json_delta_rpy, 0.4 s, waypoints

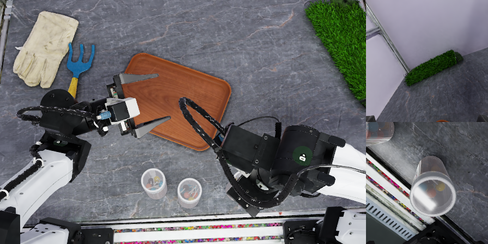R 99 -106 180, 2 4 -100, 71 -70 -1, 82. L 268 80 249, 24 -97 5, -85 -24 -47, 83. Camera -17 46 864, 35 -2 -94, -4 -100 1

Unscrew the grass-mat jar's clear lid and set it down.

{"right": {"position": {"x": -1.5, "y": -1.8, "z": 1.6}, "rotation": {"roll": 0.0, "pitch": 0.1, "yaw": 0.1}, "grip": 0.87}, "left": {"position": {"x": -4.3, "y": -9.4, "z": 5.0}, "rotation": {"roll": 0.6, "pitch": -1.6, "yaw": -3.5}, "grip": 0.87}}
